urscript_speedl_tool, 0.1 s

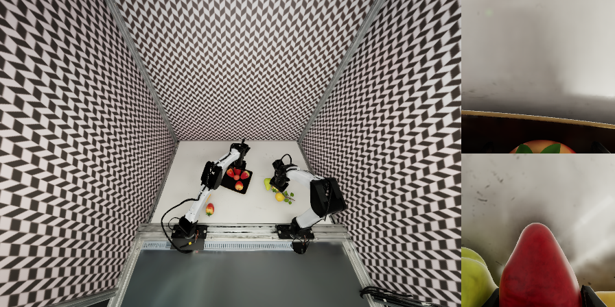R 305 847 374, 0 100 0, 71 0 -70, 51. L 49 851 532, 3 100 7, 97 -1 -23, 68. Camera 882, -1 78 63, 100 1 0

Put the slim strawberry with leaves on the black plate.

speedl(in_tool([0.004, 0.003, -0.008, 0.00, 0.00, 0.00]), a=5) # right
rq_move(132) # right
speedl(in_tool([0.006, -0.005, -0.002, 0.00, 0.00, 0.00]), a=5) # left
rq_move(55) # left
